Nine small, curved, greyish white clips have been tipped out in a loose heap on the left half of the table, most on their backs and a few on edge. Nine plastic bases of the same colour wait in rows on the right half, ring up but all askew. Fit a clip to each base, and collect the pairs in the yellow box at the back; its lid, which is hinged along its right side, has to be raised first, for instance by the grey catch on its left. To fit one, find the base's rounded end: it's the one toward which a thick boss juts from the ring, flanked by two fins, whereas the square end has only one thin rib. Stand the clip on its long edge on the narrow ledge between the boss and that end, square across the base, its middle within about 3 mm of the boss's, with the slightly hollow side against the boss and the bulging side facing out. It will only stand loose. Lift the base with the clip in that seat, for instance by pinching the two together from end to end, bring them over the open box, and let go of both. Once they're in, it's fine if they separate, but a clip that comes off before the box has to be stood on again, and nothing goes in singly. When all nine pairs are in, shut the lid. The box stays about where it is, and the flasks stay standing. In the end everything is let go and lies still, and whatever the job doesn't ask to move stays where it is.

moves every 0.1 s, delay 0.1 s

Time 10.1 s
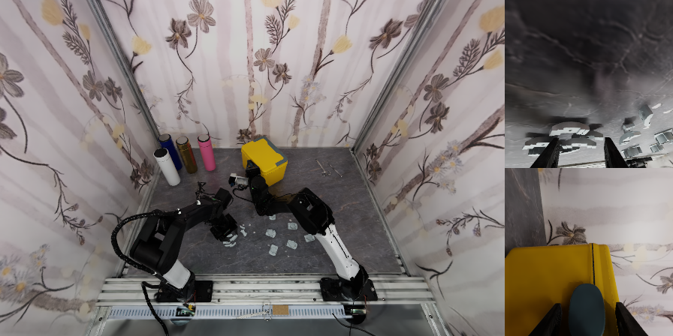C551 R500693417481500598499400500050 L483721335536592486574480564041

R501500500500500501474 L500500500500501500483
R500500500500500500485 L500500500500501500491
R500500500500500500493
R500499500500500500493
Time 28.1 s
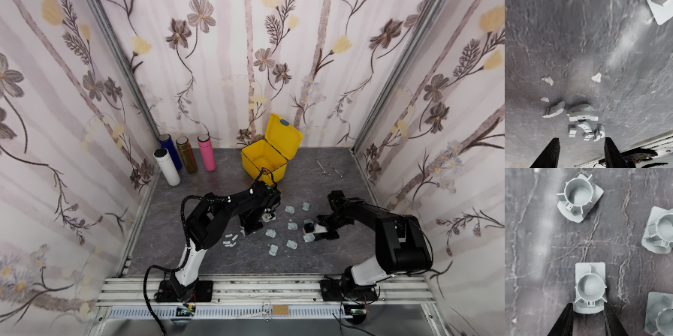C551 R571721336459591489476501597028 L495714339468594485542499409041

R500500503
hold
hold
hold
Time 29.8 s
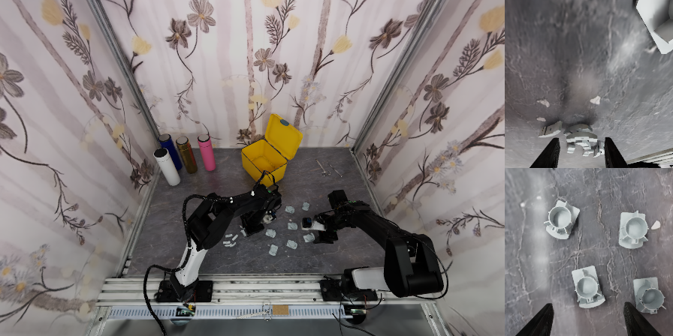C551 R569714335461592500506502600065 L497719340470595487542501409041

R498502508492579489500 L496507497
R500502511493582489500 L497504498
R503502512495578489500
R505502512497573489500
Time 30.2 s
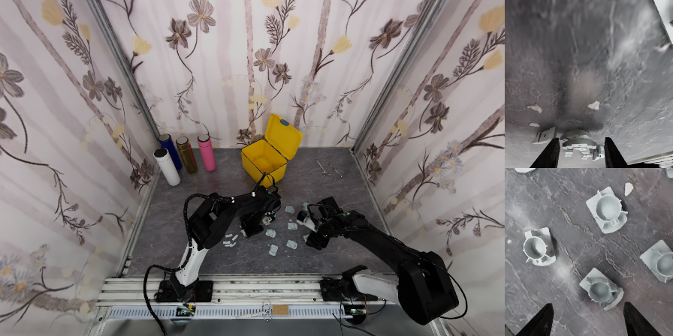C551 R566715332475596510563508577065 L496721339469594486542500409041

R506500512500559491500
R507498514502545493500
R506495516504530496500
R504493515504518497500
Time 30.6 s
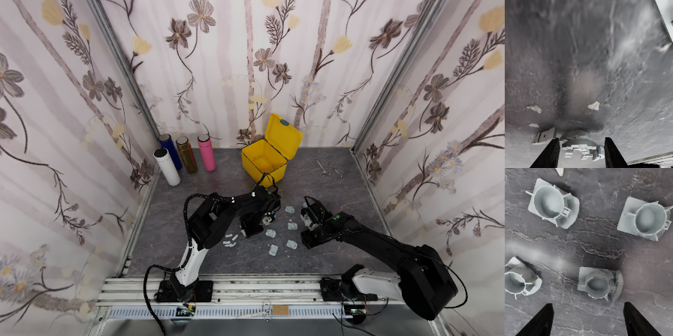C551 R566717331489599513592505539065 L496721339469594486542500409041

R502493513504510498500
R501494512504505498500
R501494512505503498500
R501494512505502498500
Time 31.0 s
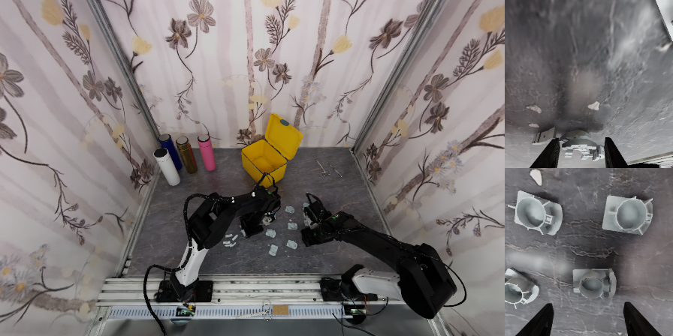C551 R567717332492599515597504526065 L496721339469594486542500409041

R500495511504502498500
R500497508503501499500
R500499504
R499499502
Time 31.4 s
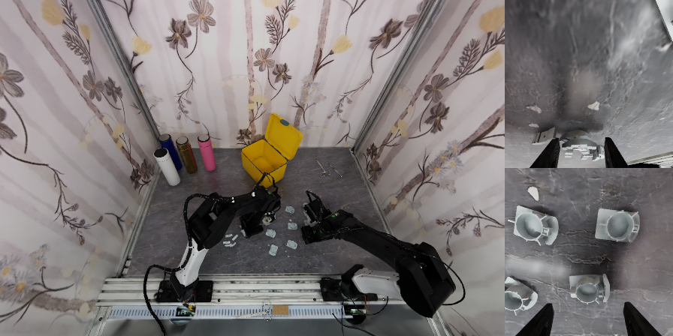C551 R567716334494598517597501524065 L496721339469594486542500409041

hold
hold
hold
hold
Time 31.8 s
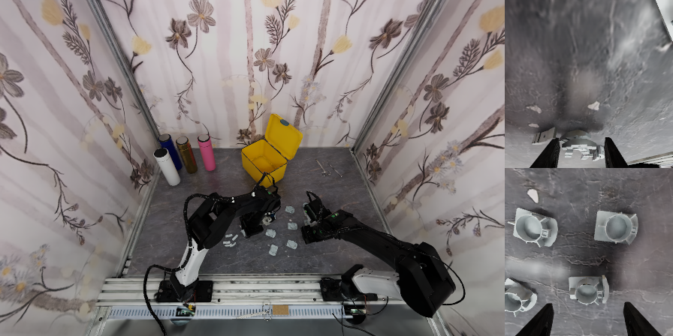C551 R567715334495598518597501524065 L496721339469594486542500409041

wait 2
R500504500
R500509501
R501514500
R503519498
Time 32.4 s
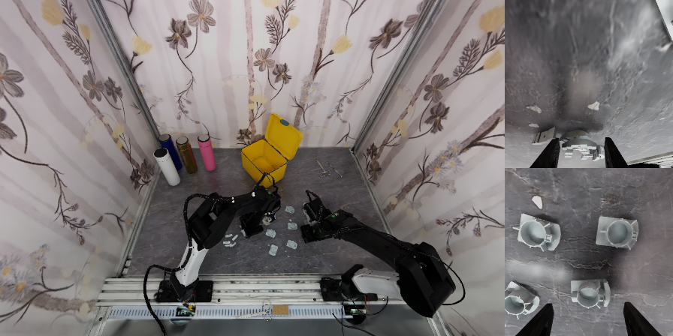C551 R566715336493598520597502524065 L496721339469594486542500409041

R504521496
R504519497
R503514497
R503510497
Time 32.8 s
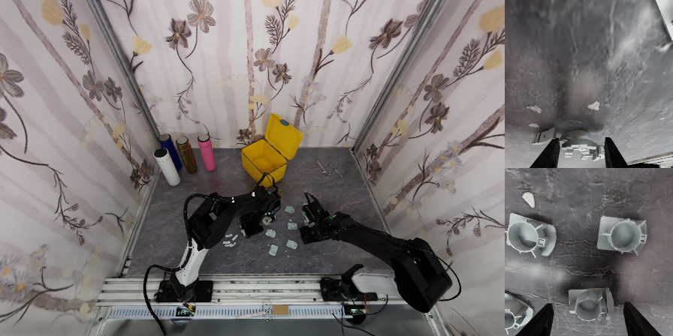C551 R566720336494598520597501524065 L496721339469594486542500409041

R503508496
R503508495
R504508494
R505508493
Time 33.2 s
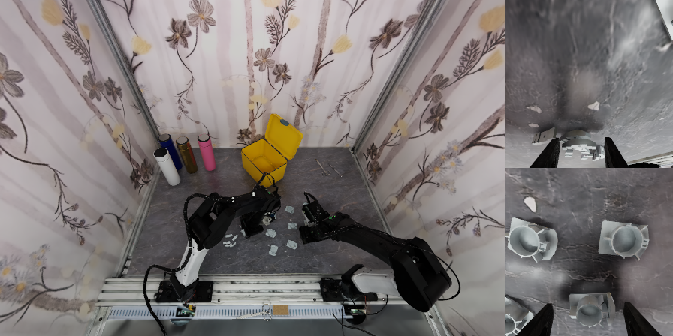C551 R566720336493598521597502524065 L496721339469594486542500409041

R504507494
R502504496
R501502498
hold
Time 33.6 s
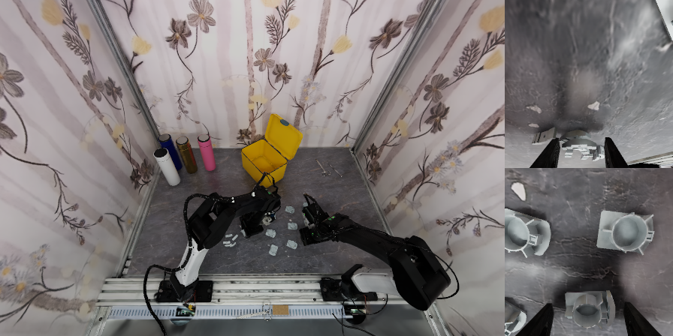C551 R567722335494598519597501524065 L496721339469594486542500409041

hold
hold
hold
hold
R500499501501500500470 L500500500500500500483
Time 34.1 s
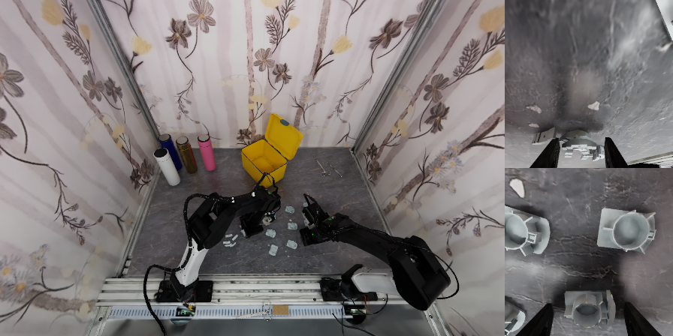C551 R567722335494598518597501524065 L496721339469594486542500409041

R500499500501500500470 L500500500500500500483
R500499500501500500483 L500500500500500500490
R500499501501500500495
R500499500501500500495
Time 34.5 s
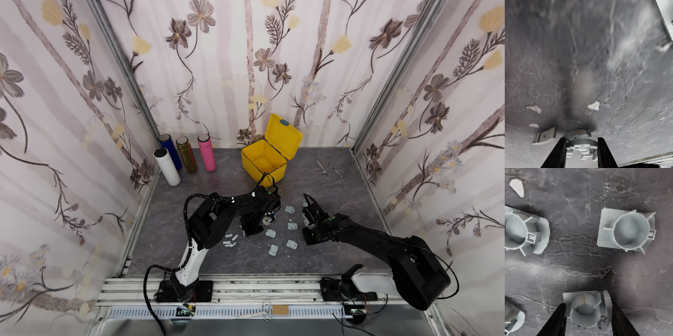C551 R567722335494598518597501524041 L496721339469594486542500409028

R500499500501500500495
R500499501501500500505 L500500500500500500506
hold
R501489500 L500491500
R501479499499500499500 L501482499
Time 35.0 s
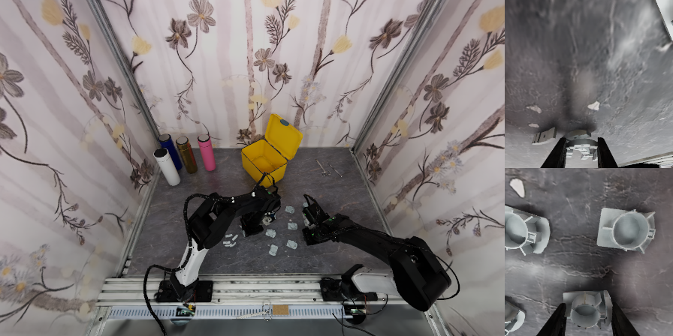C551 R567722335494598519597502524041 L496721339469594486542500409028

R496467510502498501500 L501474504501503493500
R490460523504496502500 L502467510504505486500
R481458546510492505500 L503469518508510472500
R475459561513488507500 L502478524511515462500
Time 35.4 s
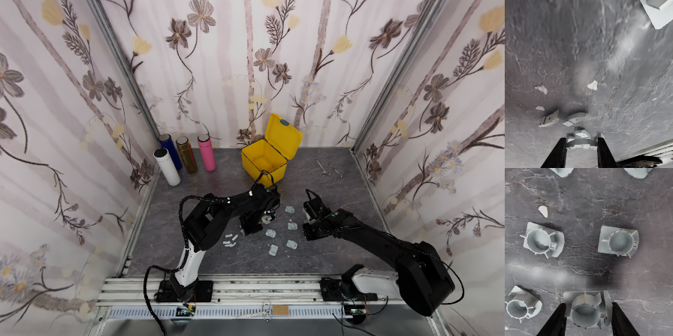C551 R565713339491597523596502526041 L495715339473595488539499408028

R469462572515485508500 L505488529513519455500
R464461579518482510500 L514492535516522450500
R460458583520481511500 L523494540516525447500
R459455585522480512500 L527493542516526444500
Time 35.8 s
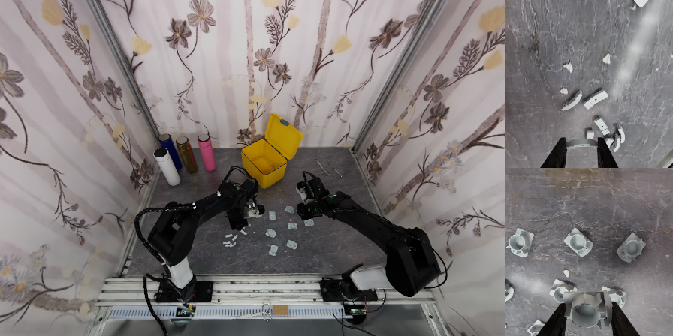C551 R558702360482592534593504537041 L489712344508600497529494404028

R458454586522480513500 L528494543514527442500
R458453585523480513500 L527493540512527441500
R456455584522481513500 L526493537511527441500
R454456583522481512500 L524495532510527443500
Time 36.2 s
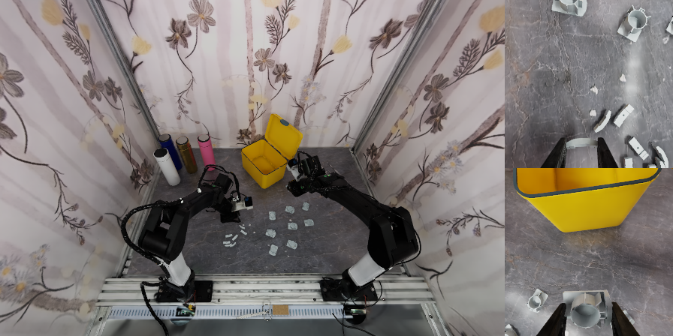C551 R547691386466582547585505553041 L489715354553585497510490401028

R445465580518483512500 L522497525511522451500
R437474576515485511500 L520497523513517459500
R435483572512487510500 L517497516513512471500
R435488568510488509500 L513499513511508480500
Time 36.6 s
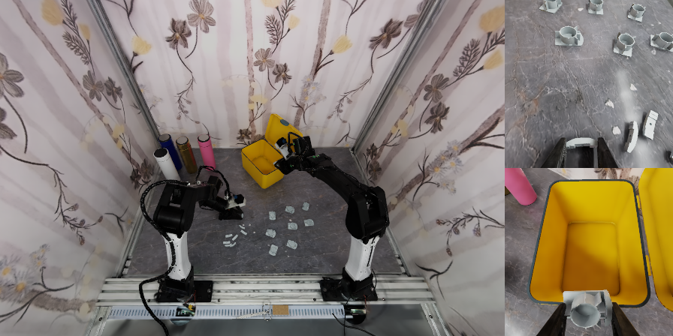C551 R532682412452569554577503564041 L492721359580558486489490401028

R443504553507490507500 L509499512509504487500
R454520539504493505500 L506503511507502491500
R466541525500495503500 L504502510506501493500
R470551522499497502500 L503502509505501494500
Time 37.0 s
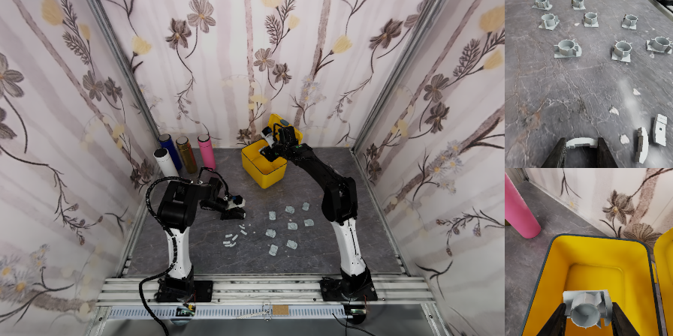C551 R516684430444562556572502570041 L495722360585551485484496401028

R472551521500497502500 L502502508505501495500
R472546522502498503500 L502502507504501496500
R475530519504498504500 L501502507503500496500
R479518517505499504500 L501502507503500496500
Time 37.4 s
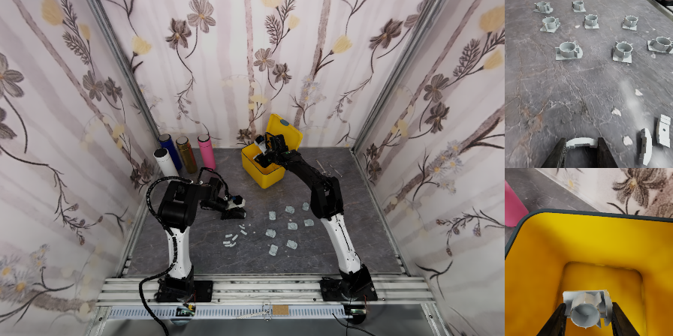C551 R510703434445565552570503571041 L495722361586550485484498401028

R485504512505500504500 L501502506503500497500
R489495510505500504500 L500502505503500499500
R491493508504500504500 L500502504
R491495507503500504500 L499502503
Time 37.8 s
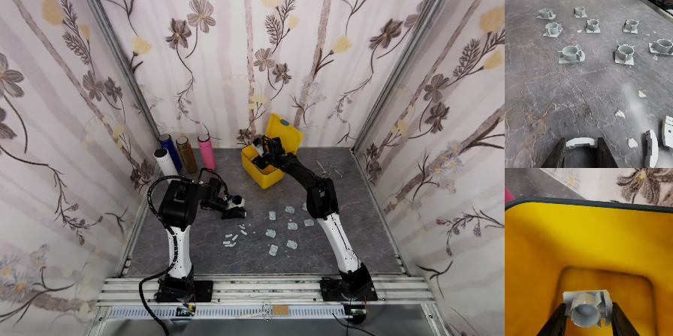C551 R508707436444564552570503572041 L496722362587546486484501401028

R492496506503500504500 L499502502
R492499505502500503500 L499502501
R493502504 L499502500
R494503502 L499502500
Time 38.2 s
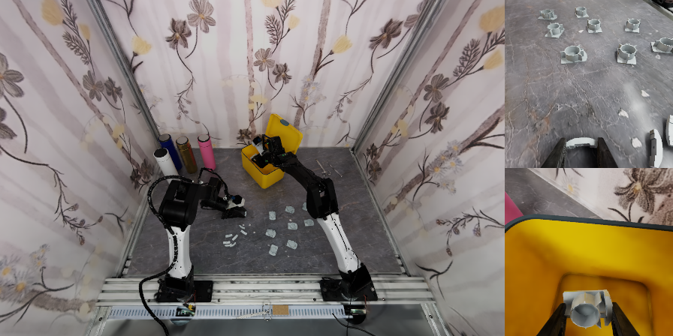C551 R507705438443562554570502571041 L496722362587547486484502401028

R497502500
hold
R500497500
R500498500
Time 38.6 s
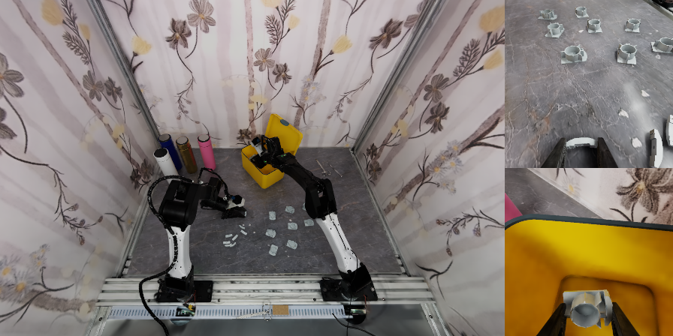C551 R506706438443561554570503571041 L496722362587547486484502401028

R500498500
hold
hold
hold
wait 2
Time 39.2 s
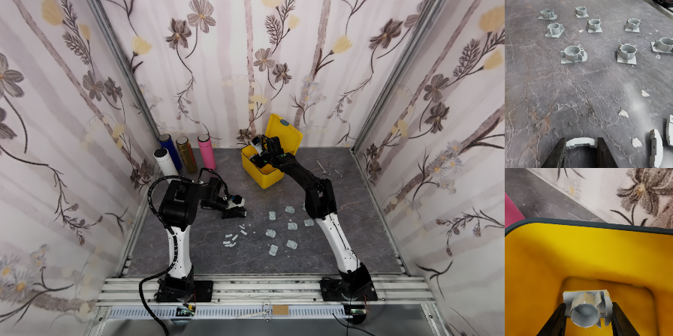C551 R505706438442561554570503572041 L496722362587547486484502401028

hold
hold
hold
R501501499500500500514 L499500500500500501514
R501501499500500500513 L499500500500500501513
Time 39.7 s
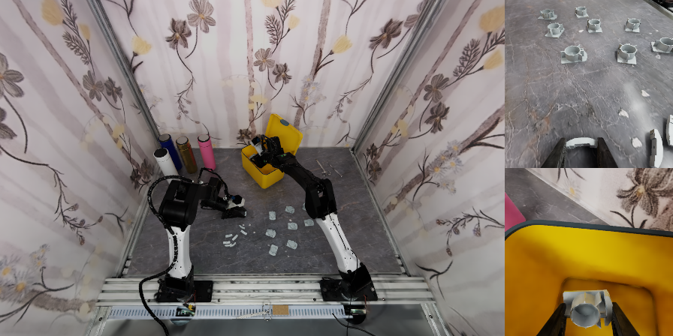C551 R505705438442561554570503572043 L495722362587548487484502401030

R501501499500500500509 L500498499499500499509
R501502499 L501498497
R501502499 L501498497
L501498497
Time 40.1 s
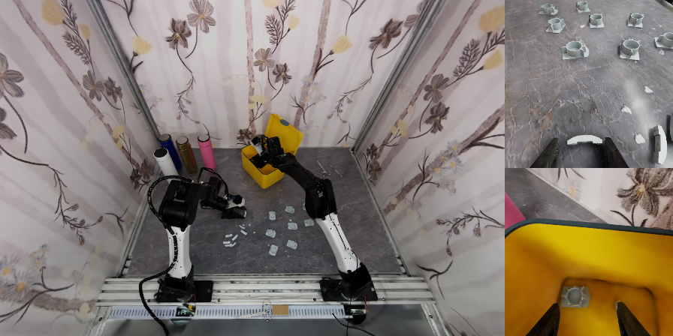C551 R505706438442561554570503572053 L495722363586549487484502401041

R505486497 L501499497
R510472495 L501498497
R516453489 L498491498
R520431485503500501500 L495483498
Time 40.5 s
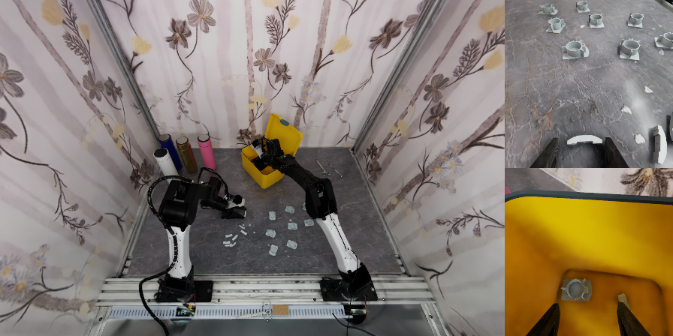C551 R506709436443564552569504572053 L495723363586549487484502401041

R525418483504500502500 L488477499499498500500
R527417481504500501500 L483471501500496501500
R516438463500494497500 L466469499499486507500
R503461445495489492500 L452468496498478513500
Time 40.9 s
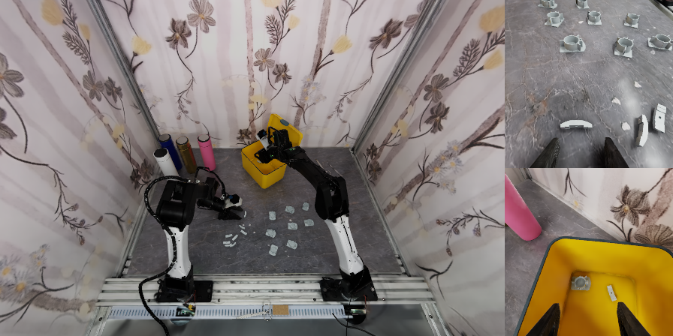C551 R512686432441560554570503572053 L490721362585551487488496401041

R489485424490482487500 L436472491495469519500
R480496410488477483500 L429477491492464523500
R475509402488474481500 L424482490490461525500
R477517402489474480500 L423486487489459526500
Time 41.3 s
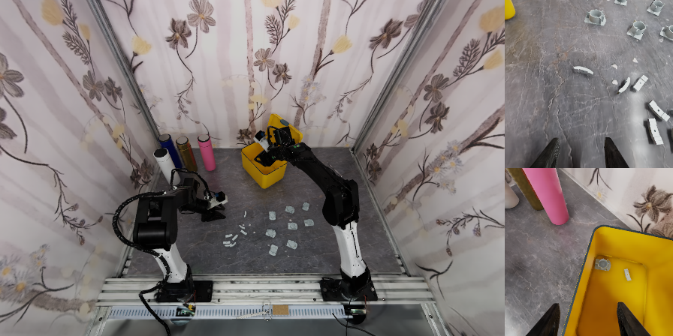C551 R511679416440567544561502579053 L472714359576565506515492401041

R483535410491476481500 L422487486488458526500
R488548420494478482500 L421488484488458526500
R490556427496480482500 L429489486489462524500
R489554434498481484500 L436490486490466522500
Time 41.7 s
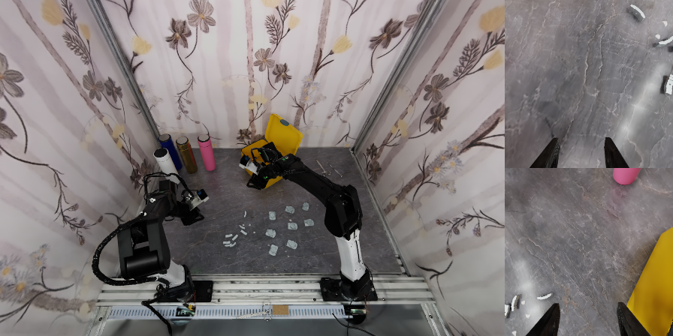C551 R501692384446582518536504593053 L444710355544586526561492421041

R487541448502483488500 L453490490493475517500
R488530458503485491500 L464488496497481513500
R492521477505490494500 L479486503502488509500
R496519489504494496500 L488484507505493505500
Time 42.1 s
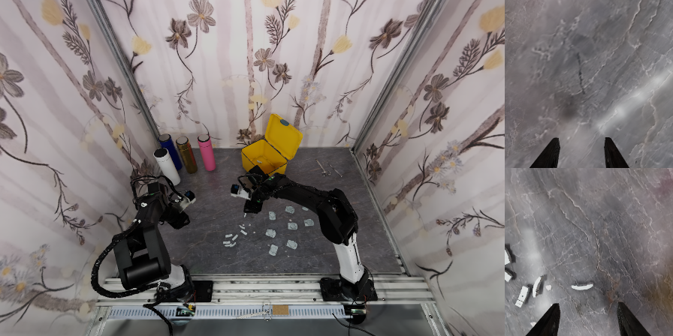C551 R496709364456590505519504598053 L430712349523595522580495440041

R500516497504497498500 L494484510507497503500
R502516500502498498500 L497484511507498502500
R503516500 L498484511507499502500
R502515501 L498484512508499501500
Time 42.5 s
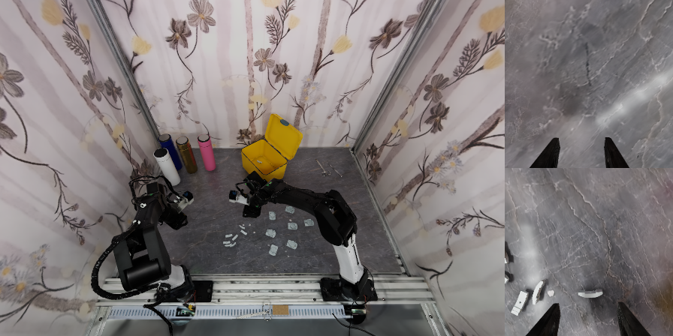C551 R495713363456590506516501599053 L428711348520596521582496443041

R503518500 L499486511507499501500
R504521498500499497500 L500491508505500500500
R505523497499499496500 L501496505
R505523498499499496500 L502499503
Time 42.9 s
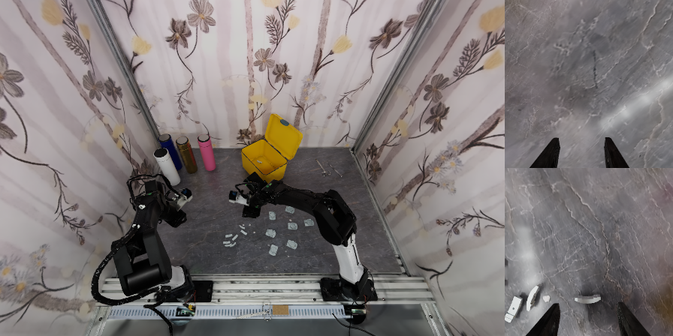C551 R495715363455589507516500599053 L427708350518595526583500444041

R504522498499499496500 L502499503
R504522498499499496500 L501499502
R505519498499499496500
R505515498499499496500
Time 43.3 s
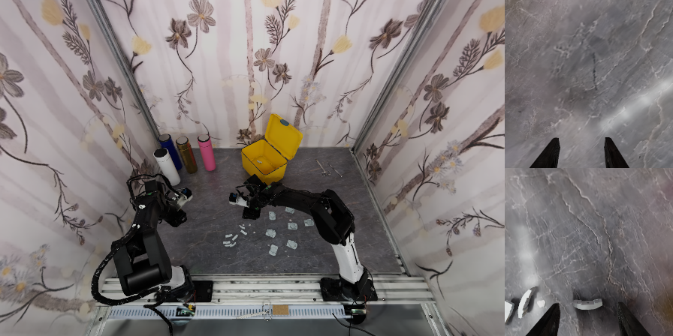C551 R495718363455589507516500599053 L428708351519595527583500444041

R505512497499499496500
R505511497499499496500
R505511497499499496500
R505511497499499496500
R505511497499499496500
